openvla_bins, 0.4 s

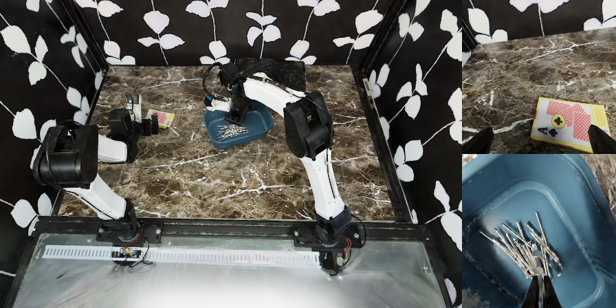R 9 -121 966, -15 35 93, 29 -88 38, 2. L -325 -143 968, 0 -60 80, 99 9 7, 95. Camera 842, -2 -50 -87

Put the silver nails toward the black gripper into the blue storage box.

129 139 144 118 131 121 0 128 128 128 128 128 128 255
